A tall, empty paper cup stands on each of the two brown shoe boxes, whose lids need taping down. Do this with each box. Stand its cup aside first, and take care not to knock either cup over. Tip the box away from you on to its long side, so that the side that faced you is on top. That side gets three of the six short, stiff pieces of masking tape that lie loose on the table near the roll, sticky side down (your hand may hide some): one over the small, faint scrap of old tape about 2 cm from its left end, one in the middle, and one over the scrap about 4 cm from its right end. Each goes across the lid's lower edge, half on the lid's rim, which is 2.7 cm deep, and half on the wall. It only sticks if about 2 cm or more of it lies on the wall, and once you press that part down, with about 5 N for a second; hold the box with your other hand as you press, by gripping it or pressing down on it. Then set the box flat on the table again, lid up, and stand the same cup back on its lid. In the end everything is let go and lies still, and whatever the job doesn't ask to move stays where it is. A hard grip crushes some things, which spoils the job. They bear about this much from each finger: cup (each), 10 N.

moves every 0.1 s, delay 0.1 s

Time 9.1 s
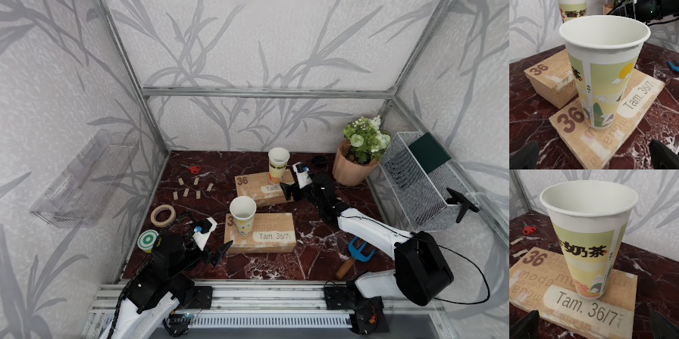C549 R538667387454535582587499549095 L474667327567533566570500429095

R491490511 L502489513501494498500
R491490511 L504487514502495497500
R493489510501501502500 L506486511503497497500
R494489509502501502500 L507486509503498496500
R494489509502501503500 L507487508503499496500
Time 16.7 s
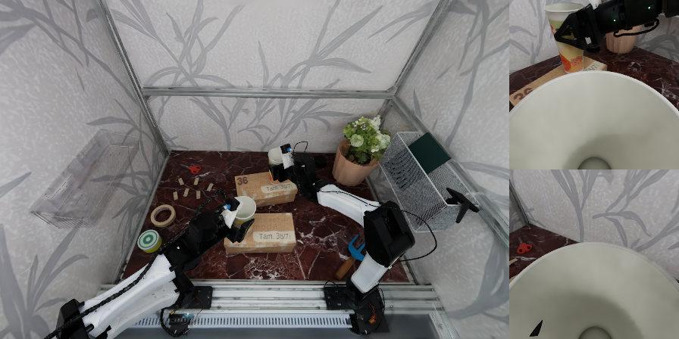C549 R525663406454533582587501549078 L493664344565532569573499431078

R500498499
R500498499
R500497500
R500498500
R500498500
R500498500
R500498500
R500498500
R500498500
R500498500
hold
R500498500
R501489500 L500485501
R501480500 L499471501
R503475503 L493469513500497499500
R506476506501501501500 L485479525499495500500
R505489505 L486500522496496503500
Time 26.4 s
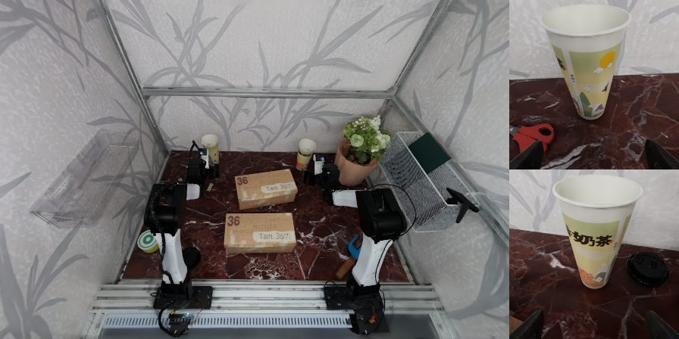C549 R573693421484539591598499517086 L445694428508538592600501491087

R492480470513480490491 L508482468511519511491
R491480473513482491495 L508482472511517511495
R491481471513481490491 L509482470511519512491
R489483469513479490491 L512484468511520513491
R491485471512481491495 L510487470510518511495
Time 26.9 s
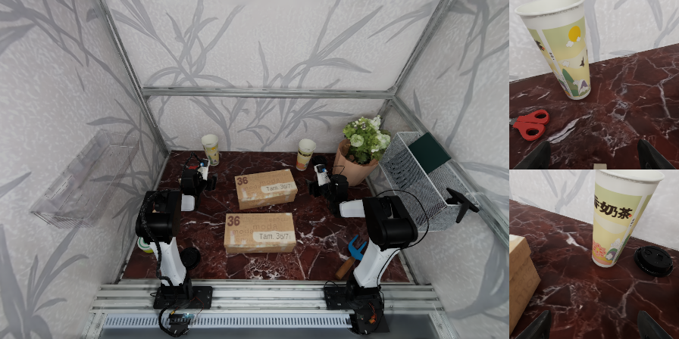C549 R573695408472537588593489534072 L447695415522536591596511473072

R490486469512480490491 L511488468510519511490
R488487467513479490491 L512489466510521512491
R489487470511481491495 L510491469509518511495
R487489468511480490490 L511491466510519512491
R485489466512478489490 L512493463510521513491
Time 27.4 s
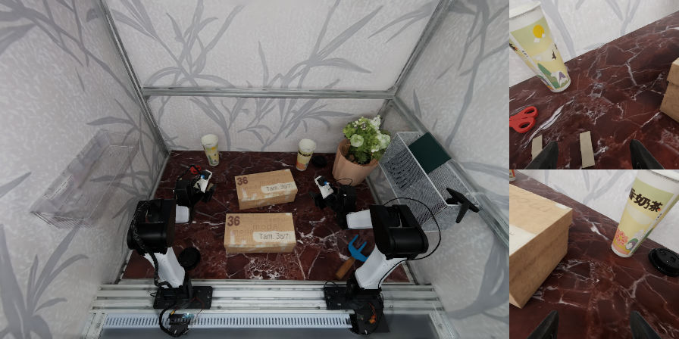C549 R572697395459536584583478551059 L450696402536535586586522455059

R486492468510480491495 L511494467509519511495
R484494467510480490491 L512494465509520512491
R482496465510479489491 L514498462508521512491
R483498467508481491495 L512501464506519511495
R482500465507480490491 L513504462505520511490
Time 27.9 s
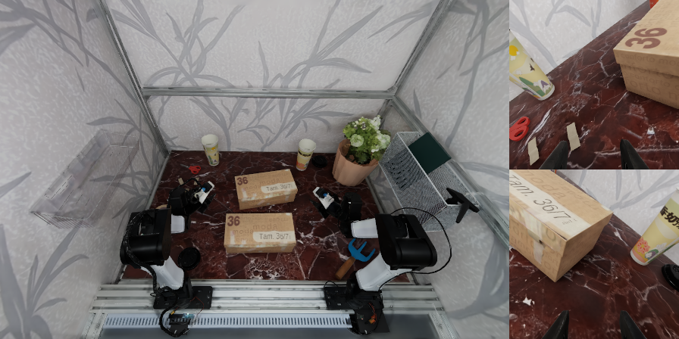C549 R568697383447536577568464564044 L453695389550534580572536440044

R480502463507479489491 L514506459505521512491
R481503465506481491495 L513507461504519510495
R478505463505480491491 L514509459504520510491
R476507461505479490491 L515511457504521511491
R478506464504481491495 L514511460503518510495
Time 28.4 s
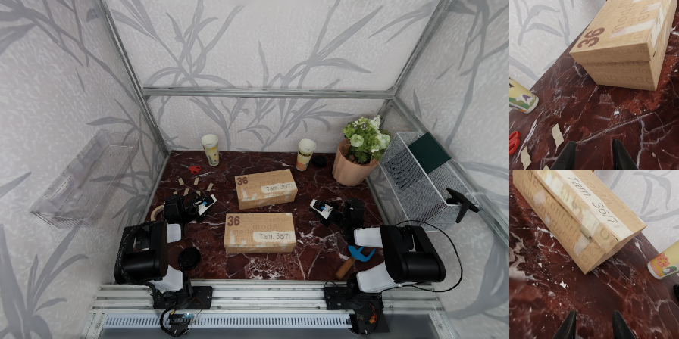C549 R563698372438538568550453572029 L456696376560536571553548430029

R476506461504480491491 L515511458503520510490
R475508459504479490491 L516512455503521510491
R477509462503481491495 L514512459501518508495
R478510461503481491491 L516514456501519508492
R480510463502482491491 L516514457501519508492
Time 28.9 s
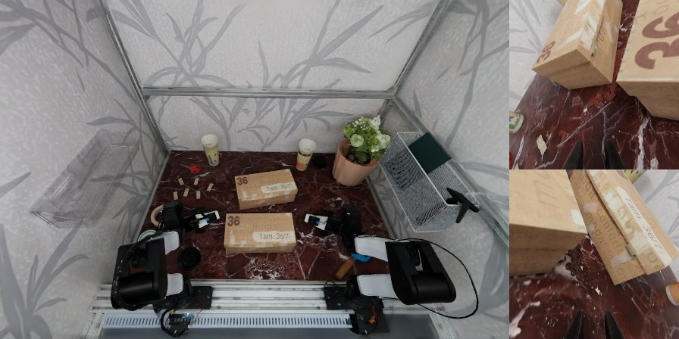C549 R556700360430543557528443577016 L460699363568542560531558424016

R480510463502482492500 L515514458500518508495
R486507472501486494500 L512511467500514505500
R489508475500488495491 L512510470499513504491
R489507476500489496491 L512509472499512502492
R488506476501489496500 L511507473499511502500
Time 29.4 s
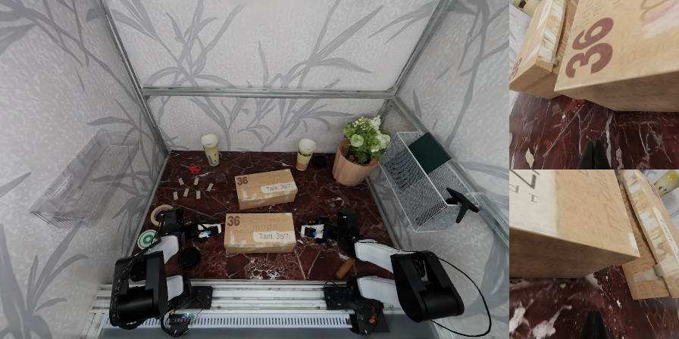C549 R551702351426548548511439579000 L463702354572548551513562423000

R490506478501491497500 L511506475499511501500
R492505482500492497500 L511505477499510501500
R493505484500493497500 L511505478498509500500
R493504485500493497500 L511504479499509500500
R494503485501494497500 L510504480499508500500
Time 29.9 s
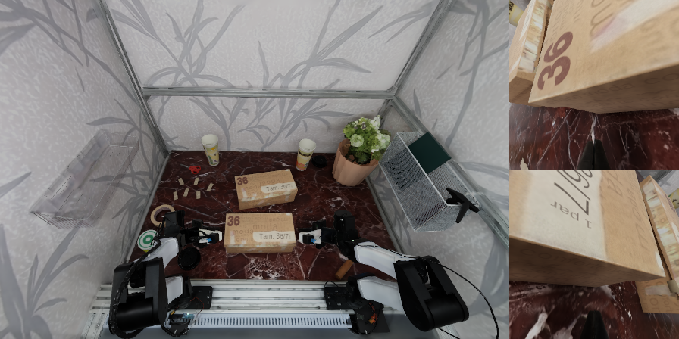C549 R548704346424550542502438578000 L464703349573551546504563423000

R494503486500494497500 L509504481498508500500
R496503488500495498500 L508503484498506499500
R497504490499496499500 L507503487498505498500
R498503492499497500500 L506502489498504498500
R498502492 L506502489498504498500
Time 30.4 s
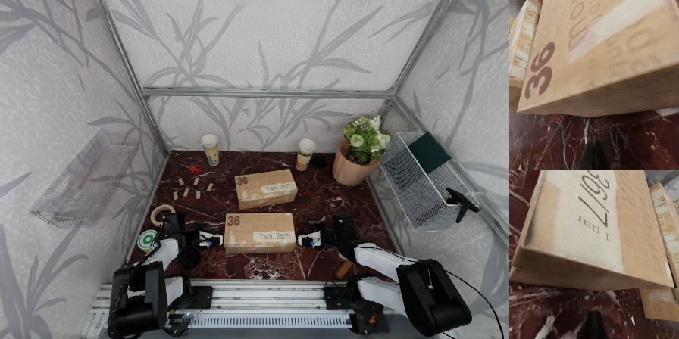C549 R547704344424552540498437578000 L465704346574553543499564423000

R498502492 L506502489498503497500
R498502492 L506501490498503497500
R498501493 L506500492498503497500
R497500495 L504499495499502498500
R497499496 L503499497
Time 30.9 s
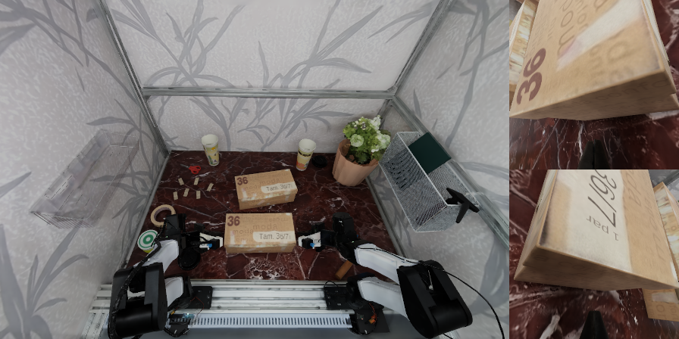C549 R547705343424553539497438578000 L466705344575552540498563422000

R498499497
hold
hold
hold
hold
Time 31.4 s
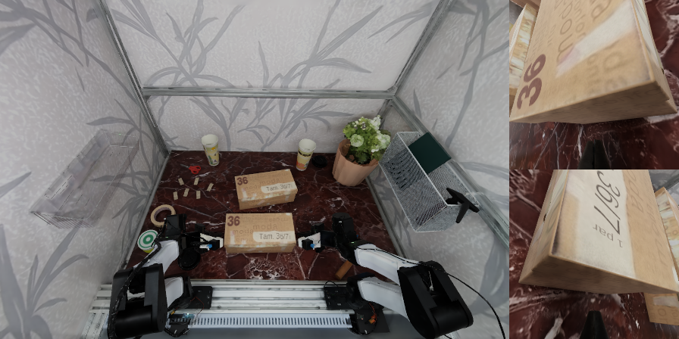C549 R546704342423552537496438578000 L467704343576552540498563422000

hold
R493501504 L506500502
R486502507 L513500504
R483501508 L515500505
R485499511502504499500 L511500508501497501500
R487489512504502502500 L507497508501497500500
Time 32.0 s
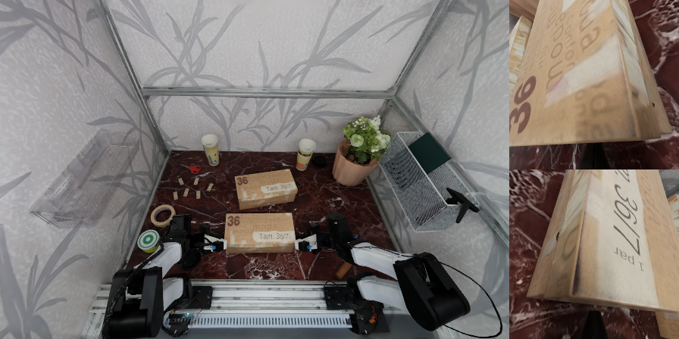C549 R542706340422553533492440580000 L472705341579551536496562421000

R486484510505500505500 L507494504501500498500
R482478506506495508500 L512490500502504495500
R477472504508491510500 L516487496503508492500
R477465504508491511500 L516480496503508492500
R476458504509490511500 L516473496504509491500
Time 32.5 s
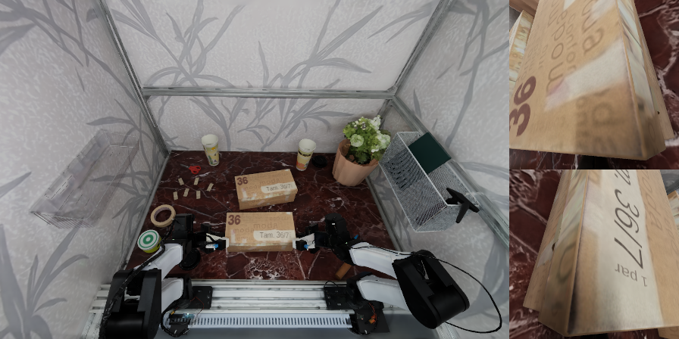C549 R541707341423554535494440580000 L473705343577551538498562421000

R476451504502493513500 L516466496497506489500
R477445504496496515500 L516461497491503487500
R477443503491499516500 L516458498486501485500
R477445500487499517500 L516461495482500484500
R477449499484500518500 L516465493479499483500
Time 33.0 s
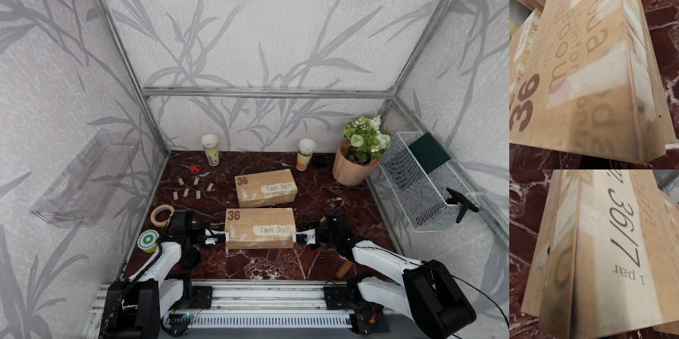C549 R541700343424554536502447585000 L472698344576552539505555417000

R476452499483500518500 L516467492477498483500
R475454500483500519500 L515470493477498482500
R475453501484500519500 L515472495478498482500
R474454502485501520500 L514475496478498482500
R473454503485501520500 L513476497477497482500
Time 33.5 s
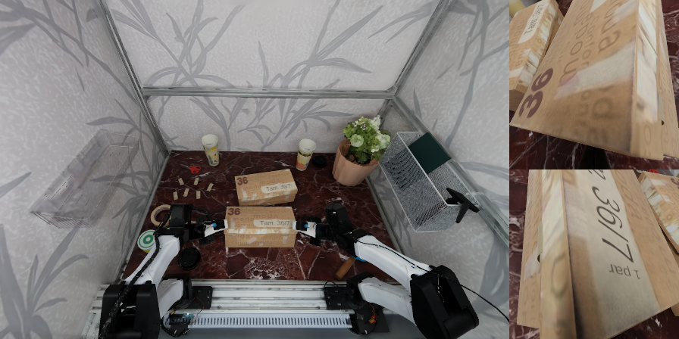C549 R541696343425558532519473594000 L472694345576555535521530407000

R472456504484501520500 L513476497478497482500
R472457504484501520500 L513474499478496482500
R471459504484501520500 L513475500479496482500
R471461503484501520500 L513475501479496482500
R471461503484500520500 L513476501479496481500
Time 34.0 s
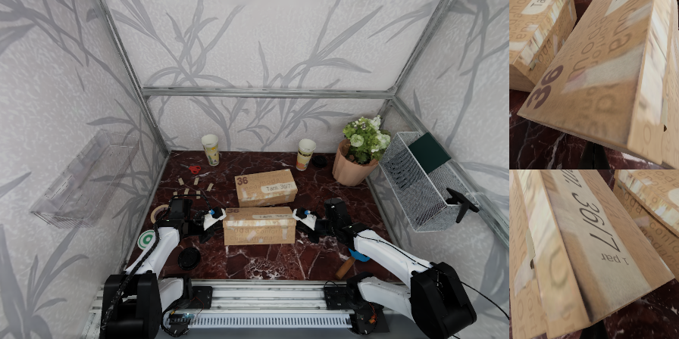C549 R540693346426560530537499593000 L471693345576558530536501407000

R471461503483500520500 L512476502479495481500
R470462502483500520500 L512476502479495481500
R471464502483501519500 L513475503480495481500
R471466502483501519500 L513476503480495481500
R471467501483501519500 L513476504480494481500
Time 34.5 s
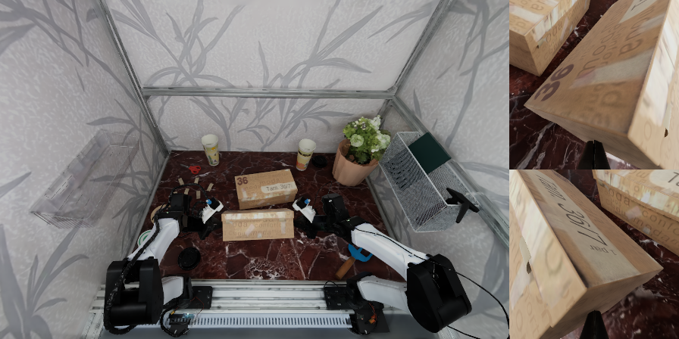C549 R539692348425561527550525583000 L470693347576561525549473417000

R471468502482501519500 L513477504480494481500
R471469502483501519500 L513478504480493482500
R471470502483502518500 L513479504480493482500
R471471502483502518500 L513480504480493482500
R471471502483502518500 L513482504479492482500
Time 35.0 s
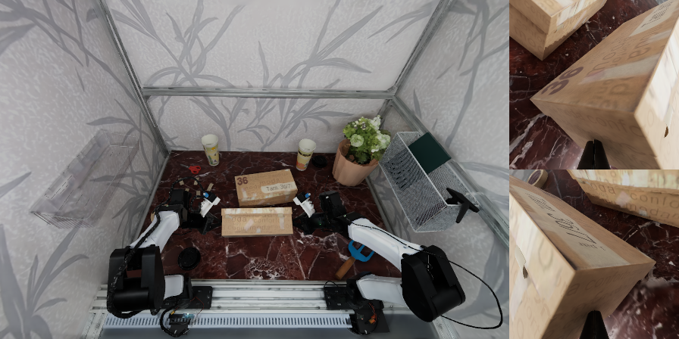C549 R538693350425562524560549563000 L469693348576562521558450436000

R472472503483502518500 L513484503479492482500
R472474503485502518500 L513485503481492483500
R473475503487501518500 L514486503483493484500
R473475503490499517500 L514485503486495484500
R473475504492498517500 L514486503487495485500
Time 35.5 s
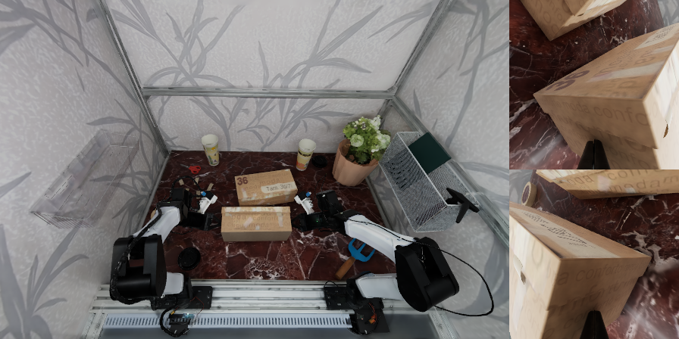C549 R537696350425564519566566537000 L469696349576562516563433460000

R473475505493498517500 L514487504488495485500
R474474506494499517500 L514487503487495485500
R474473506497497516500 L514486503491497486500
R475474505501495515500 L515484502495500487500
R476474505503493514500 L515482502499502487500
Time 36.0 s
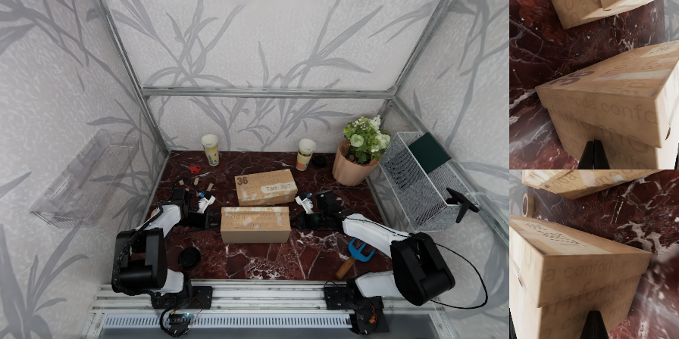C549 R536698350424563517565573521000 L468698349577563515564427478000

R476474505505492513500 L515481502500503487500
R477474505506491513500 L516481501501504488500
R477473505506491513500 L516481501501504488500
R477473505506492513500 L516481501501504488500
R477473505506492512500 L516481501501504488500
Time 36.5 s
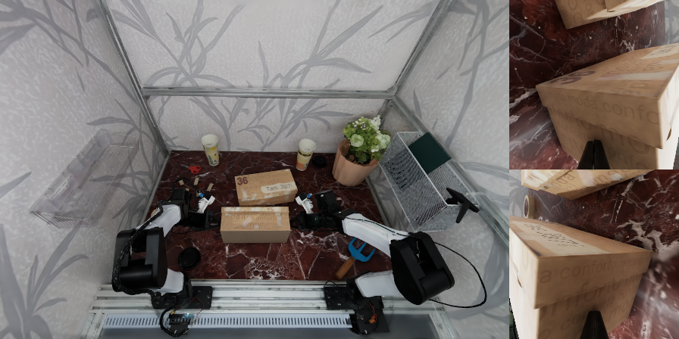C549 R536698350424562517565574519000 L468698349577563515564426480000

R477473505506492512500 L516481501501504488500
R477479505510490512500 L516487501505506488500
R477485505513488511500 L516493501508508489500
R477485505513488511500 L516493500507508489500
R479489503511489510500 L515495498505507489500
R480491502509490509500 L515497497503507490500
R481493501508491509500 L514500495502506490500
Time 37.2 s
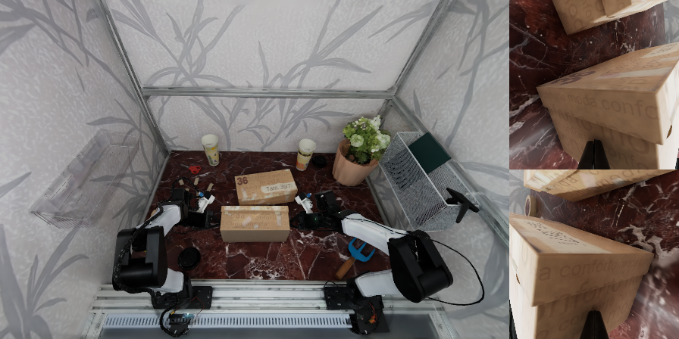C549 R536698351423561518564574522000 L468699351577562517564427476000

R482495500506491508500 L514501494501506491500
R483497499506492507500 L513503494501506492500
R484499498505492506500 L512504493500505493500
R484500497504492506500 L512505493499505494500
R485499497504492505500 L512503493499505494500
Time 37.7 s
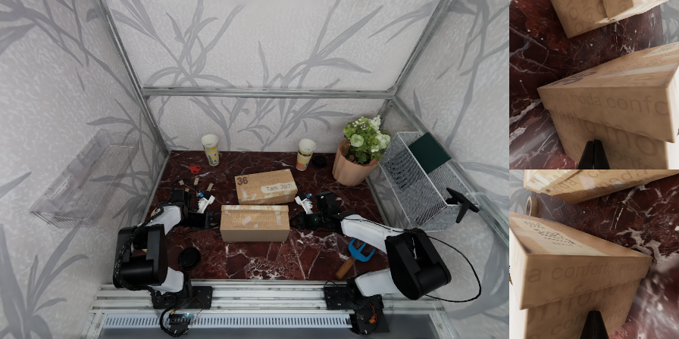C549 R536700352422560519563574524000 L468700351578560518563427474000

R484497497503492505500 L512502492498505494500
R484496496504492505500 L512502492498505494500
R484496496503492505500 L512502492498505494500
R484495496503492505500 L512501492498505494500
R484495496503492505500 L512501492498505494500
R484495496503492505500 L512501492498505494500
R484495496503493505500 L512501492498505494500
R490497498502495503500 L507500494499504497500
R497498499501497500500 L503499497499502500500
R506501500501498499500 L494501498499502501500
R516504500500500497500 L484503499499501503500
R522503502 L477502500500501503500
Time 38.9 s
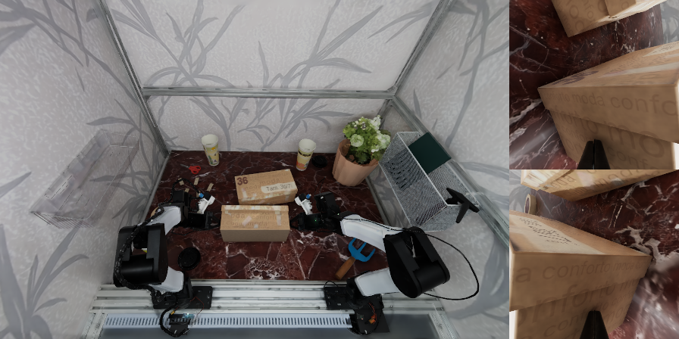C549 R536701351422560518563574524000 L468701351578560517562426474000

R525501502 L473501503
R516498501 L481500503502501502500
R507497500503498500500 L489500502501502502500
R501497500503498500500 L495500501501502502500
R500497502503498500500 L495500503
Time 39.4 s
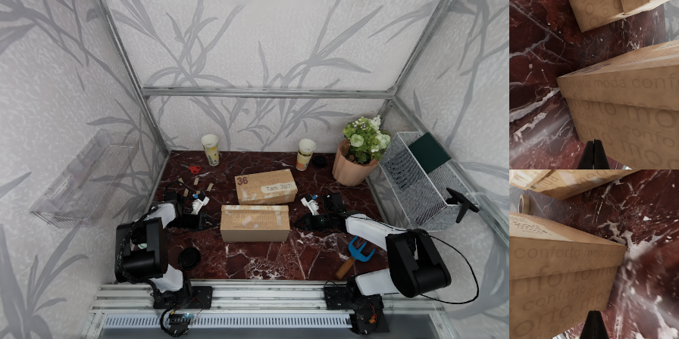C549 R543702351424562518564573522000 L462701350578561517563426475000

R500497502 L495500504
R501497502 L495500504
R500497503 L491503519504500507514
R500497503 L488507531506498512511
R500497503 L487508537507498514508
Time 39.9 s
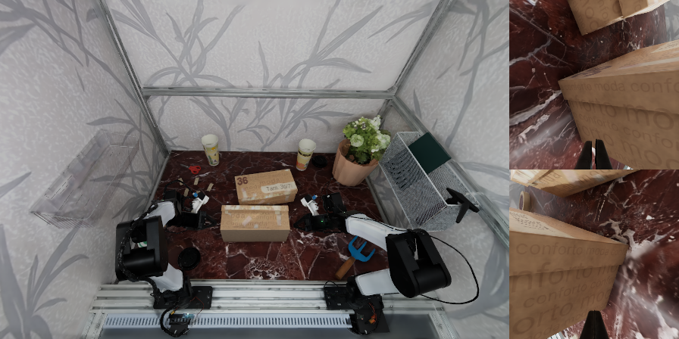C549 R543702351423562517564573524000 L461701353576562517564428473008

R500497503 L486510542508496517500
R500497503 L486511545509496518500
R500498503 L486510543508495517500
R500498503 L485510545509495518511
R500498503 L484510547509494519511
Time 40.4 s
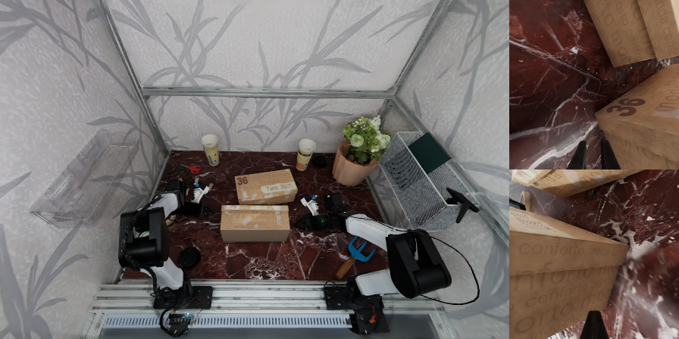C549 R543702351423562518564573525000 L456704367564572525576443468014

R500498502 L485509546509495518507
L484508548510494518500
L483508549511494518500
L484507546510494517500
L484506549511494518511
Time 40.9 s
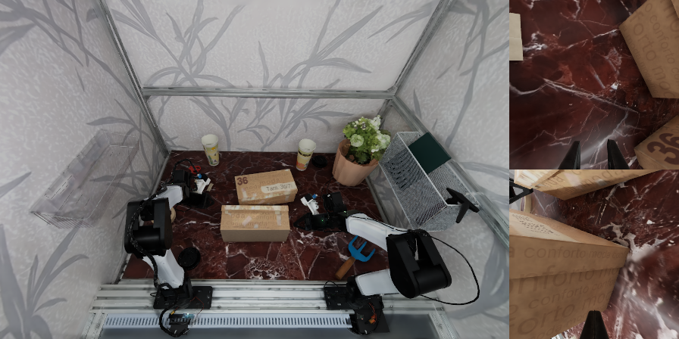C549 R543701351423561518564573525000 L452708382549581534586462466022

L484505549511494518511
L485504547511494517506
L488502535509494513500
L489501530508495512500
L490500528508495510500
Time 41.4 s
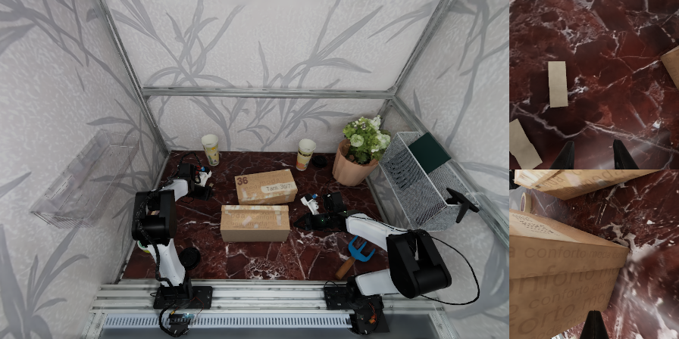C549 R543701351423561518564573525000 L447710395533584542592481466033

L492500529508496510500
L493500527508496509500
L494499524507497508500
L495498522507497507500
L495498521507497506500
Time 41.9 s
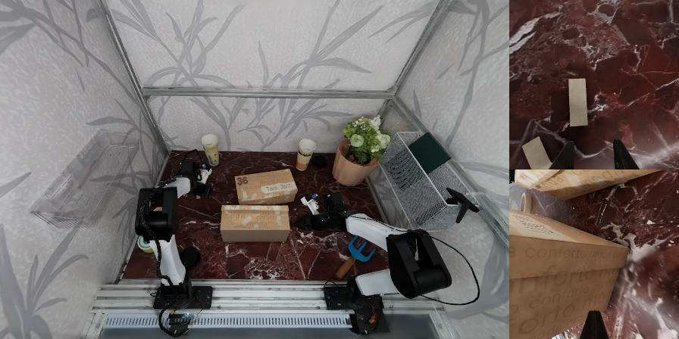C549 R543701351423561518564573525000 L445712401525585547594490468033

L496498520507497506500
L497498520506498506500
L498497518506498505500
L498496516506498504500
L499497512505498504500
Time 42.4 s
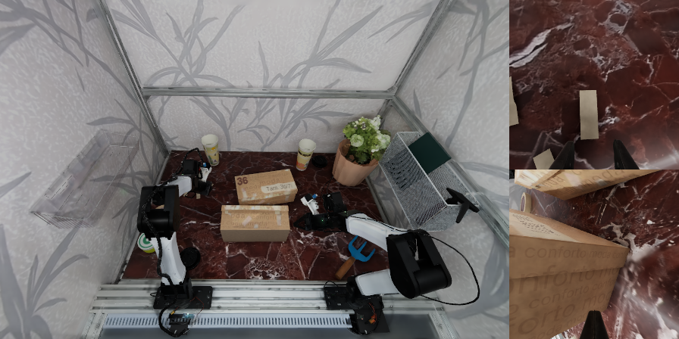C549 R543701351423561518564573525000 L444712405521585549595495469033

L499497511505499503500
L500497511504499503500
L500497511504499503500
L500497509504499502500
L500498506503499501500
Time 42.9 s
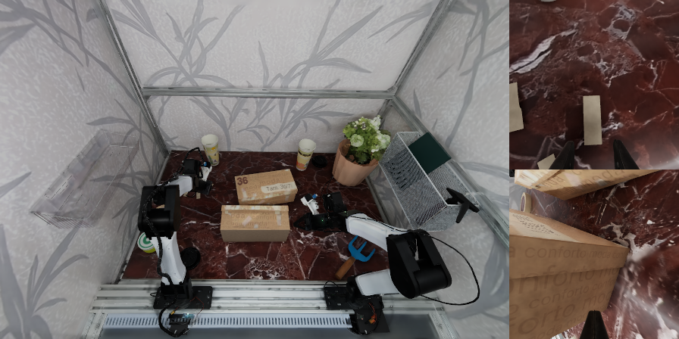C549 R543701351423561518564573525000 L444712407519584551595497469033

L499499503
hold
hold
L500501498
L500502498
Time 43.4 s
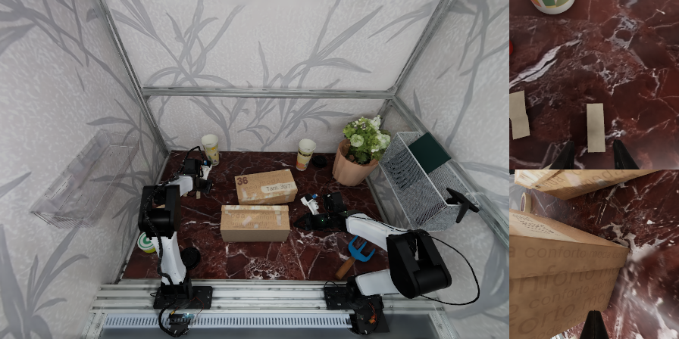C549 R543701351423561518564573525000 L444711409517583554595499470033

L501502498
L500502498
L500502498
L501502498
L501502498
L500502498
L500502498
L500501498
L501501498
L500502498
L500501498
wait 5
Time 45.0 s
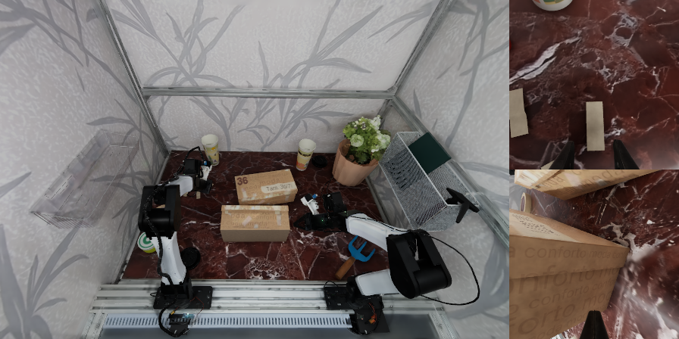C549 R543701351423561518564573525000 L444711408518583553595499470033

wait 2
L501504501500498500500
L501508501500496500500
L501512501500496500500
L501512503
L499509504
L498506506503499502500
L498505506503499502500
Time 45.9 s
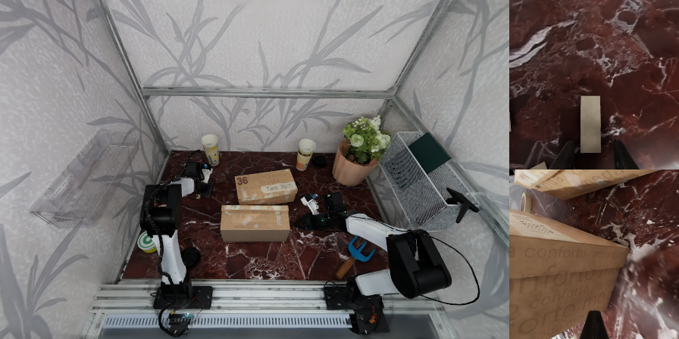C549 R543701351423561518564573525000 L444716406517584551596497473033

L498506506503499502500
L498505506503499502500
L498503505502499502500
L498503504
L498503503
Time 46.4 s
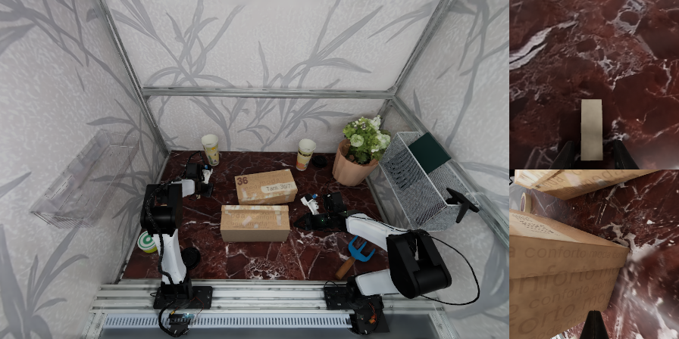C549 R543701351423561518564573525000 L444717407517583553596497472033

L498503503
L498503502
L499502502
L499502501
L500502500
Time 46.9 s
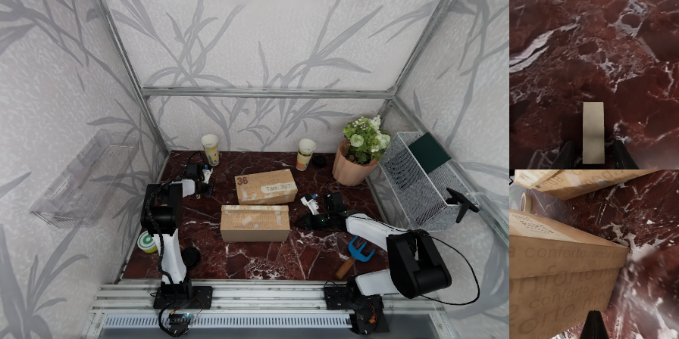C549 R543701351423561518564573525000 L444717408517583554596498473033

L500502500
L500502499
L500502499
L500502499
L500502499
L500502498
L500502498
L500502498
L500502498499500500479
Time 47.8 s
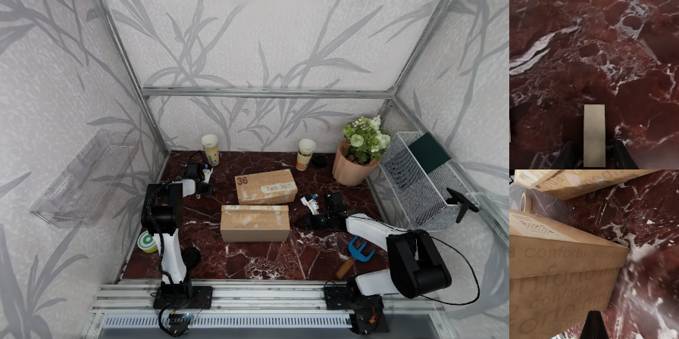C549 R543701351423561518564573525000 L444717409516583554596499473033

L500502498499500500479
L501502497499500499488
L501502497
L501502497
L501502497
L501486497499501499506
L501470497
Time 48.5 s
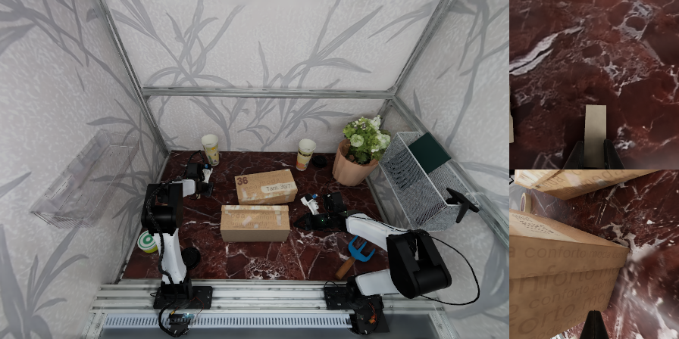C549 R543701351423561518564573525000 L444717409515583554596500474017

L501470497
L501471499
L501472502504501499500
L501472505506501500500
L501472507507501500500
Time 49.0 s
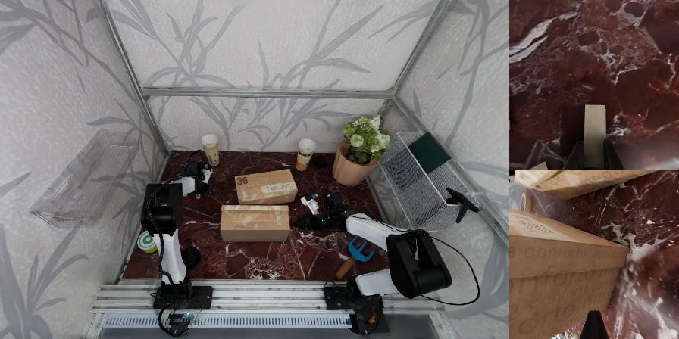C549 R543701351423561518564573525000 L444717406515586548596498474016

L501472507507501500500
L514459497508499499500
L527449485509497499500
L538447472507496499500
L540454464504494500500
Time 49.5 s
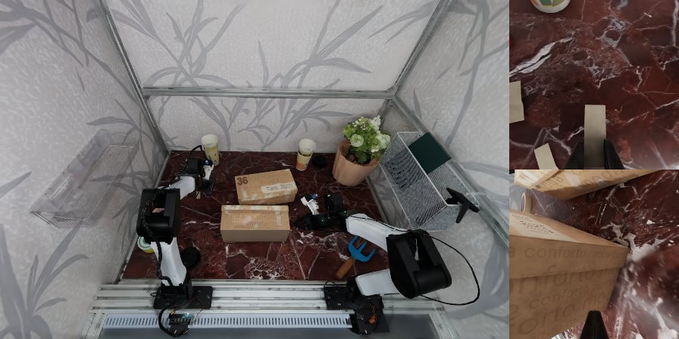C549 R543701351423561518564573525000 L449704404516582554596499473016

L535463463501491500500
L531468461499489501500
L530471461499489501500
L531473461499488501500
L528480466500488501500
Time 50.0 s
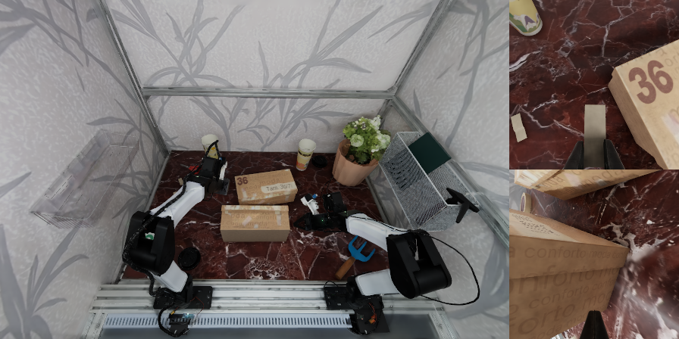C549 R543701351423561518564573525000 L468684389516579559597498475016

L525486472500488502500
L521488479501488502500
L522489483502489501500
L525489485504489501500
L528489485505489500500
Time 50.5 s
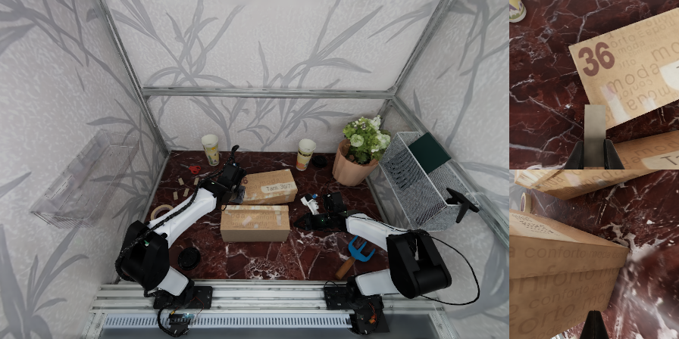C549 R543701351423561518564573525000 L483680376512580559598499481016

L530491486505489500500
L530495487505489500500
L531500488504489501500
L519505495503490502500
L519506495502490503500
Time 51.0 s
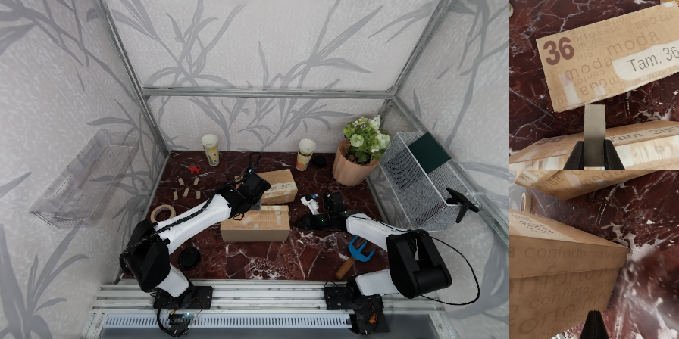C549 R543701351423561518564573525000 L498676367511578562599498485016

L522504493503490503500
L530502490504490502500
L523504491504493502500
L520505492503491502500
L522504492504491503500
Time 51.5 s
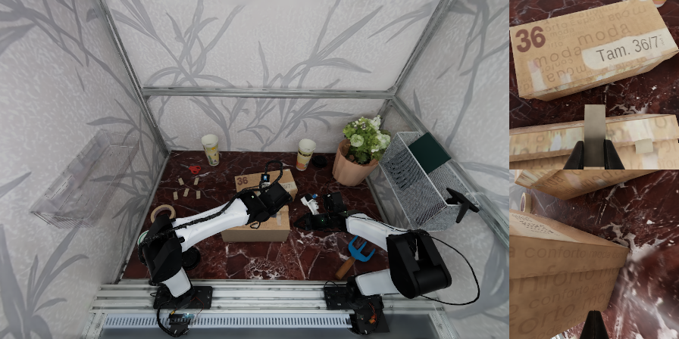C549 R543701351423561518564573525000 L510676360509577563599498489016

L528503492504491503500
L523506491504493503500
L515509494503492504500
L509510497503492504500
L510510499504493504500
